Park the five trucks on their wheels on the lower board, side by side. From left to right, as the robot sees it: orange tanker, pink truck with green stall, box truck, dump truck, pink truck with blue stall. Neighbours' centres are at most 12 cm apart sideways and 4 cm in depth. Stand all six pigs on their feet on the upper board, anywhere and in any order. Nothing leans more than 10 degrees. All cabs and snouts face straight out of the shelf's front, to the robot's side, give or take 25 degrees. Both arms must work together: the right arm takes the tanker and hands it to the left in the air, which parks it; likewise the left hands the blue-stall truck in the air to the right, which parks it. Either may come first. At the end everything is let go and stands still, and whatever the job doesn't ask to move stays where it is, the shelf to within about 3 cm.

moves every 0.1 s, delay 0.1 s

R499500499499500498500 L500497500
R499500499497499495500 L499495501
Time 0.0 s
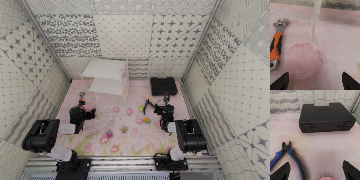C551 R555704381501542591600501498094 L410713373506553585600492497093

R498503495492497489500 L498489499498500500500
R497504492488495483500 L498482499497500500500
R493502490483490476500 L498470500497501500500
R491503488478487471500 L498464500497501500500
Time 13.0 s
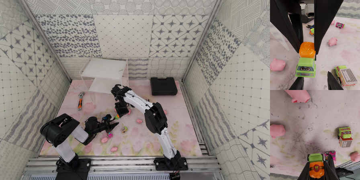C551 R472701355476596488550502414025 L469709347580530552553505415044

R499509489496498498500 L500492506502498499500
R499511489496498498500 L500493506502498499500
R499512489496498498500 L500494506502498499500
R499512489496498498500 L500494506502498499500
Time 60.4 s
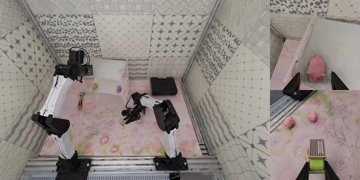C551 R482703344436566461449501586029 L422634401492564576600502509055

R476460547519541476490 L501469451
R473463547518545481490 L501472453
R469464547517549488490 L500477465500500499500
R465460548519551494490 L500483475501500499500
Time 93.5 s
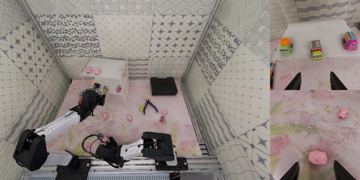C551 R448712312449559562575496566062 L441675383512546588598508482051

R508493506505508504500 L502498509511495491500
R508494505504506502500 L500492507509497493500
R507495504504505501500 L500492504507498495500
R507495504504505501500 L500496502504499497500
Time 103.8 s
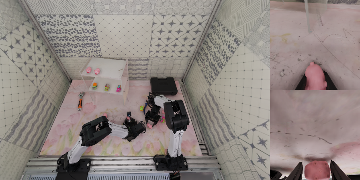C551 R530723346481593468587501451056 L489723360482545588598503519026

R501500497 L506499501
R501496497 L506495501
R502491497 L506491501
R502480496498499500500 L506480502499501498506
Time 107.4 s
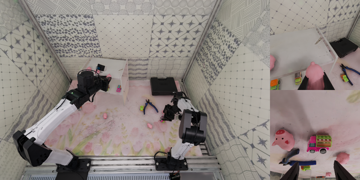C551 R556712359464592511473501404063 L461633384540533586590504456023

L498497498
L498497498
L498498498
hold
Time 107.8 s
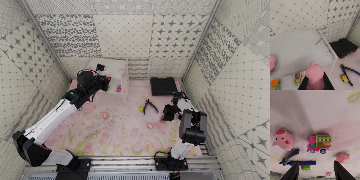C551 R556712359464592511473501404063 L461632384540532586590504456023

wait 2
L500503501
L500503501
L500502500
L500502500
L500502500
L500502500
R500502500 L503499509
R500503500501501500500 L505496518501500500500
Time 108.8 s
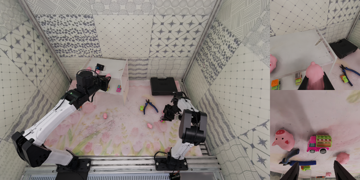C551 R556712359464592511473501404063 L461631383540531586590504456023

R501507500501502500500 L507497531
R501510501502503500500 L507505540
R502515503502503500500 L509511547
R502519504 L511512550498502502500
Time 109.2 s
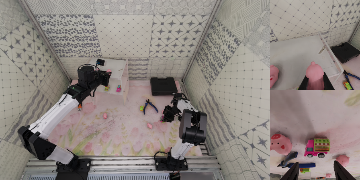C551 R556714358464592511472500404063 L461629392539530587591503459023

R502521505 L511513551498502503500
R502524504 L511515551497502503500
R501524503 L510519549496502504500
R501522502500500501500 L510523548496502504500
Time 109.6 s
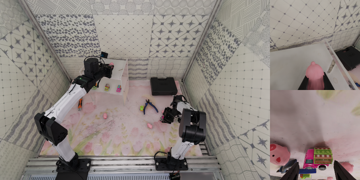C551 R557720358464592513471502404063 L463629409538529588592503460022

R501516502 L510526544496502504500
R500513501499499501500 L510528540495503504500
R499509500 L509527533496503503500
R498507499 L507526528496503503500
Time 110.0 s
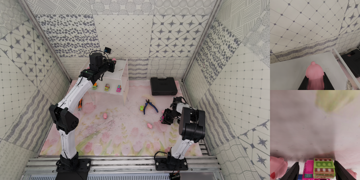C551 R557724358464592513470501405063 L465631424537530588592503460022

R499504499 L506525520496502503500
R498503499 L506521516497502503500
R499503499 L505520510497502503500
R499502499 L504518507497502503500
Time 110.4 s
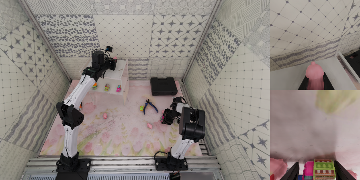C551 R557724358464592512470501405063 L466633430537530588592503460022

R499501499499500501490 L503518505497502502500
R498501499499500501490 L503518505498502502500
R498501499499500501481 L503520506497502502514
R498501499499500501486 L503520506497501503505
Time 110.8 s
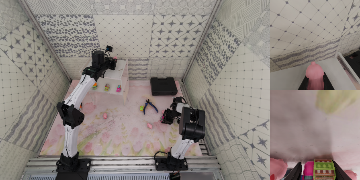C551 R557724358464592512470501405051 L466633430538530588591504460025

R498501499499500501492 L503518505498501502531
R498500499499500501492 L503515504498501502527
R499496499499499500492 L502509502499501501517
R499492498 L501503502
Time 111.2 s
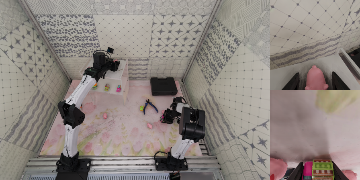C551 R557724358463592512470501405048 L466637431538533587591504459058

R499482498499500500490 L499499498
R499472500499500500490 L498497495
R495459503503495499490 L496492488
R490451503505490497490 L494487480
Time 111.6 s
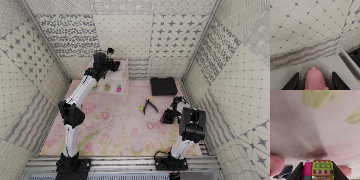C551 R557720356463592510470498405047 L467638431539531587591504458058

R480452514517477492490 L491481468
R471455525528464486490 L490474458499499501500
R464469525531458484490 L488468449499498501500
R463480524532457483490 L486461445500498501500
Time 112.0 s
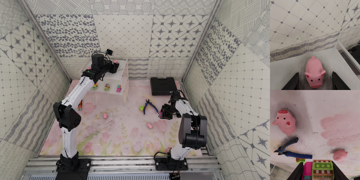C551 R549707360464592517492515401047 L464638425539535586591504458058

R462490522532458482490 L485458443501497500500
R459496520532458482490 L483462443500496500500
R457499519533458482490 L479482437496489501500
R456499522534458483490 L477500431493483502500
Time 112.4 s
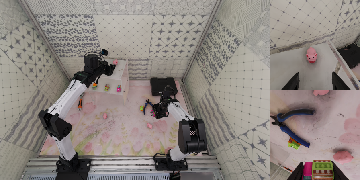C551 R535705362466591525537537415047 L461628409537534586591505459058

R454500522536459484490 L478524432491479504500
R452500523537459485490 L477535438492477504500
R449499525539459485490 L475550451494475505500
R446497528541460485490 L475559460496475505500
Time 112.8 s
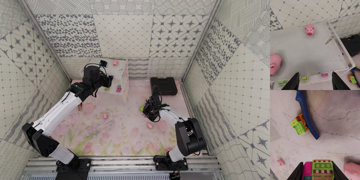C551 R519709362464587533573549451047 L458638388523545586595508470058

R444497529543460486490 L477562470499476503495
R443497528544461487490 L479560476503477501495
R442495529546462488490 L480556480506479498495
R440491530548463489490 L482554481507481496500
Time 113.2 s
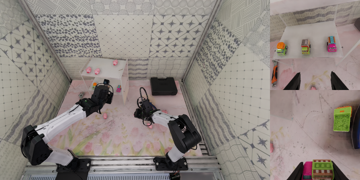C551 R502713363457579543589546502047 L454667377503555584597517486053

R440489532549465490490 L482551481508483492500
R442487532550466492490 L482551481508484490500
R449485532547471494490 L481550479507485488500
R455482532544475495490 L481550478507486487500
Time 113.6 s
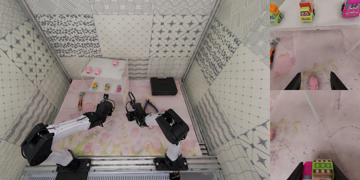C551 R486718367447567551582528549047 L448692368492556582598518497052

R463477528537481498490 L483543480506488486500
R469480523530485499490 L484537481505489487500
R477479517522491501490 L489519488505491488500
R482479513517494503490 L493508493506492489500
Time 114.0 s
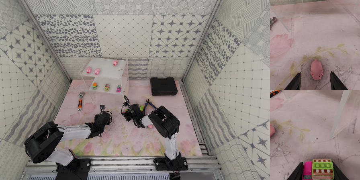C551 R479719373440556557572507569047 L442710359489558581599511505052

R484479510513496504490 L497499498505494492500
R486480509510497504490 L498497499504495495500
R487483508509498504490 L498496500503496497500
R487484507508498504490 L497497499502497498500
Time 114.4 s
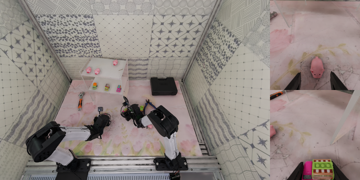C551 R478718374439553559570503571047 L441712359491556583600503509052

R489485506507498504490 L497498498501497499500
R493489505505499503490 L496499497
R497493504503500502490 L496499497
R498497502 L496500497
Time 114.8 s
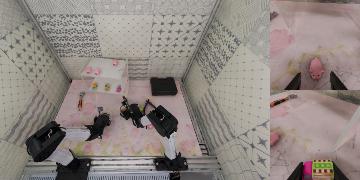C551 R475714375436547561569500572047 L442711359491555583599501510052

L497499498
L498499499
hold
hold
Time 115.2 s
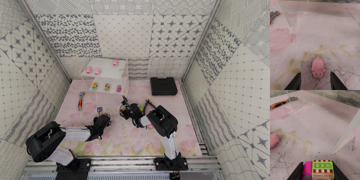C551 R475714376436546561569500572047 L441712358489555583599502512052

hold
hold
hold
hold
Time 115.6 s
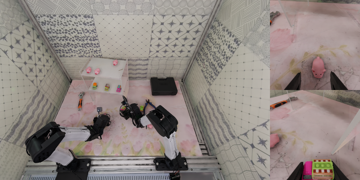C551 R475714376436546561569500572047 L441711358489555583599502512052

R500503502501501501490 L503499504502500499500
R498504504503502502490 L506498508503500498500
R497508505504503503490 L507500513504500497500
R496508506504503503490 L508503518504500497500
R497506505503503503490 L507508520504500497500
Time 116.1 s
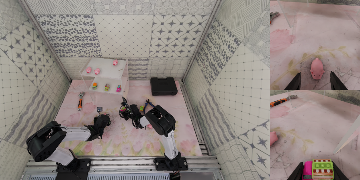C551 R474717376436546561569500572047 L441712359489554584599501512052

R498505505502503502490 L507509521504501497500
R499500504501502502490 L506511521504502497500
R501501502 L506512520503503497500
R502501500 L506512518503503497500
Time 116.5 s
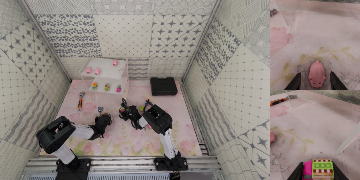C551 R473719376436544563569499572047 L441717363488553584599501514052

R502502500 L506511516502503498500
R501502499499500500514 L506508513502503498500
R501502498 L506506511501502499500
R500502498499500500514 L505503509
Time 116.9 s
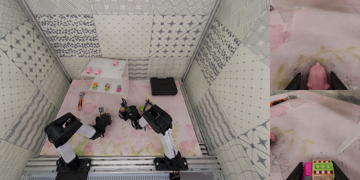C551 R473719376436544563570500572054 L440722365488553584599500513052

R501503498499500500505 L505502507
R501503498 L504502505500502500500
R501503498 L504503504
R503501496499500499500 L504503503
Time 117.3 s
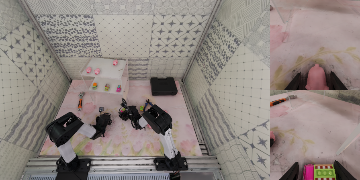C551 R472719376435544562569500572064 L441722365489553584599500513052

R505499494 L504504502
R511495489497500498500 L504504501499502501483
R516492484496500497500 L504504501499502501483
R521479481496500498500 L503504501499502501475
R523468480497500499500 L502504501499501501484
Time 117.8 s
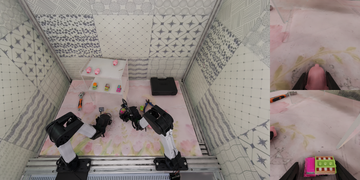C551 R475720373436547561569500572064 L441722365489553584599500513032

R538470484494507496500 L502504501499501501491
R553479487490515492500 L502504501
R562487497485528491492 L502500501
R567493504481539490492 L502495500
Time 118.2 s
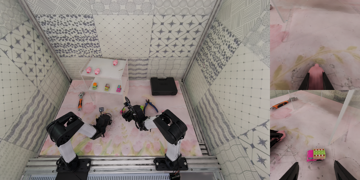C551 R483707369440549563573501568062 L441722365488553584599501513022

R561496504480545493484 L501488499498501501500
R555493504482547495489 L500481498497501502500
R555495504485547496492 L500468497497501502500
R556499504488546495500 L500460497496502502500
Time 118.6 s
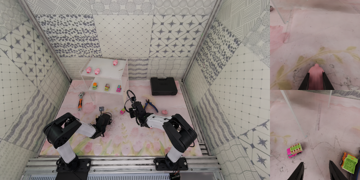C551 R497703373470562572594505535046 L441720365488554583599502513022

R553505503490540494500 L505445502497503500500
R548510503492533493500 L509436505497504499500
R540514500493524493500 L515425510500506496500
R533513498495518494500 L517421511503506495500
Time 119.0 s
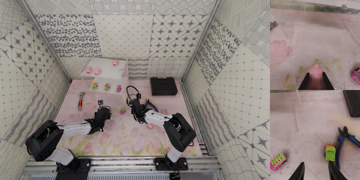C551 R506703376496569572600505502044 L444699369492553585599498511022

R526506498497512495500 L517420509504507495500
R519500500499509497500 L516419507504507495500
R515499501500506497500 L515417505505508495500
R513499501500505497500 L514414503506509495500
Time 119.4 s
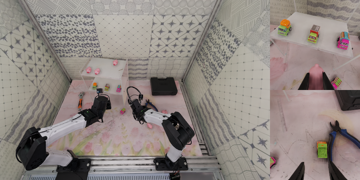C551 R510706375504571570600502493044 L450672375500546589599490505022

R513499501500505497500 L513414502506510497500
R513499501500504497500 L513414501506510499500
R511499500500504497500 L512424504503511503500
R507499500 L513438507500512508500
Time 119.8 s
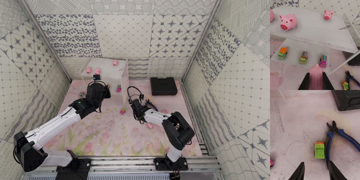C551 R512706376507571570599501490044 L455642378509536593599484497022

R503499499 L513472513495513514500
L512498516491512518500
L505515513490509516500
L503516508492507512500
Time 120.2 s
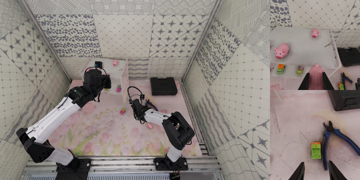C551 R514706376509571570599499488044 L460629383515538591599493486022

R499498500 L500509501495505507500
R499499500 L499499499498503503500
R499499500 L499493499
R499498500 L499492500
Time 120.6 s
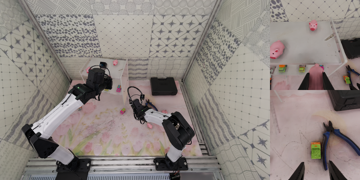C551 R514706376510571570599499488044 L460634384515546588598501482022

R499499501 L499494500
R499499500 L499494500
L499495500
L499495500
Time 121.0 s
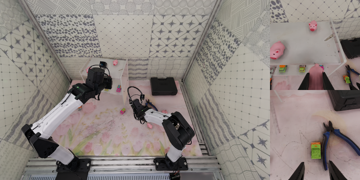C551 R514706376510571570599499488044 L460633384516546588598501482022

L499497500
L499498500
hold
hold
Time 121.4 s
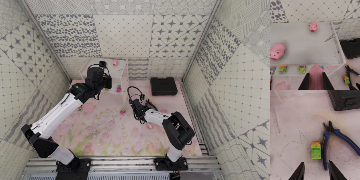C551 R514706376510571570599499488044 L460632384516545588598501482022

hold
R496504506500498503500 L502499509501501499500
R493509512501496505500 L505499518
R494523518501496505500 L507499531
R497537520501496504500 L509502539
R500544513498497501500 L509506543500501501500
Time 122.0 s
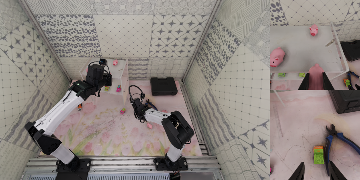C551 R513707380506569572599503488044 L460632390516545588598500482022

R502541505496497499500 L509507544
R502528500496497499500 L509507543499501501500
R503520496496498498500 L509510541
R503515495497499498500 L507513535
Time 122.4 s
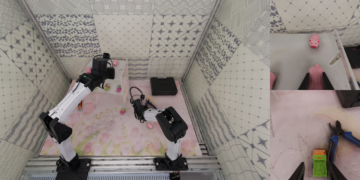C551 R513715382506571571599503489044 L462633405515544588598500483022

R504514495497499498500 L506517530
R504513496497499498500 L505516521498501501500
R504511497497500498500 L505514515
R504511497498500498485 L504510507
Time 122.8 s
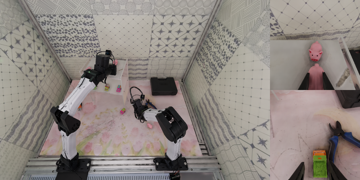C551 R513715383505570571599503489044 L463636415515545588598501483022

R505510497498500498485 L503505505
R505510497498500498478 L502504503
R505509498498501498486 L502504503
R505509498498501498492 L502506503500500500505
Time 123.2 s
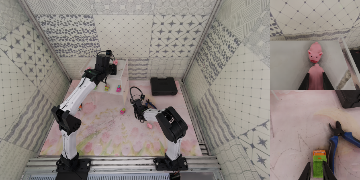C551 R513715383505570571599503489019 L464636416516545588598501482022

R505509498498501498500 L502505503500500500505
R505505498498501497500 L502505503500500500535
R505501498498501497500 L501505503500500500532
R505491498497500497500 L501505503500500500517
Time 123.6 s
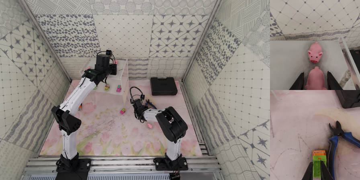C551 R514715382506571571599503489015 L464636416516545588598501482049

R504481498497500497500 L502505503
R497471490495495497500 L501505499
R490464480493489496500 L500504495
R479476457487473493500 L500499486
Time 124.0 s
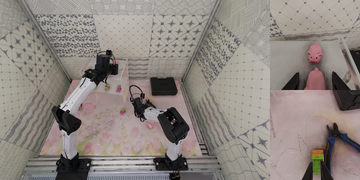C551 R514710382507572569599501489015 L464637416516545588598501482058

R470493437480459490500 L501486477502499500500
R463503431480449491500 L497477463
R464508431482446493500 L492472453501498499500
R465507441488445498500 L489469445
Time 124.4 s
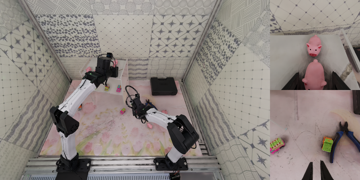C551 R506702369489579560597496523015 L464639412515547587598502482058

R463502449493444503500 L485468442501497499500
R464503454497443506500 L486481440501498498500
R466505457500443508500 L490493442502500497500
R469511453501443509500 L493516445500503497500
